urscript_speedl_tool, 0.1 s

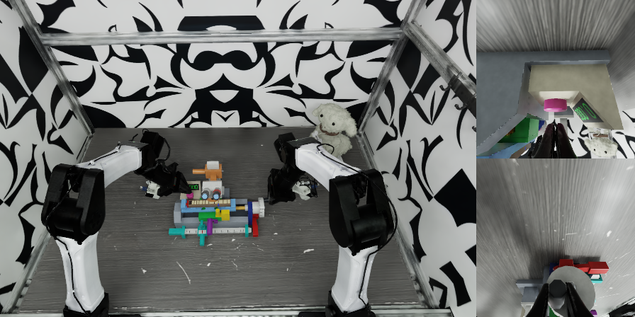R 107 778 481, -29 96 -3, 4 -2 -100, 16. L -169 789 521, 63 78 0, 0 0 100, 0. Camera 861, 0 77 64, 100 0 0

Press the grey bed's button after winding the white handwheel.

speedl(in_tool([0.007, -0.007, 0.023, 0.00, 0.00, 0.00]), a=5) # right
rq_move(224) # right
speedl(in_tool([0.000, 0.000, 0.000, 0.00, 0.00, 0.00]), a=5) # left
rq_move(255) # left
